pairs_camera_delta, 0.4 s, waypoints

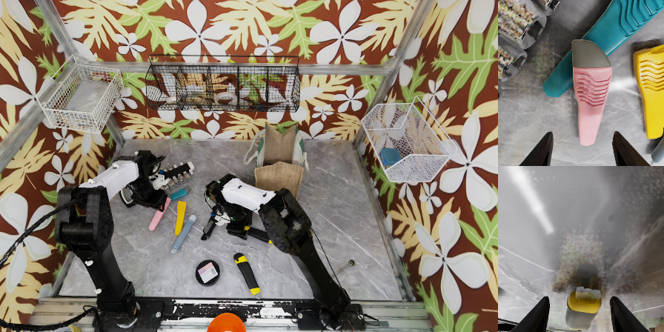R -8 236 919, 32 68 66, 27 -73 62, 56. L -355 155 939, 0 65 76, 95 23 -20, 55. Camera 886, 0 -63 -78

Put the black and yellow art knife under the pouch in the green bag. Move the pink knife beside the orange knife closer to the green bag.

R: position x=+6 y=+4 z=+8 rotation rx=+0.9 ry=+1.3 rz=-0.3 grip=+1 | L: position x=+9 y=+22 z=+34 rotation rx=+0.3 ry=+0.1 rz=+0.1 grip=+1
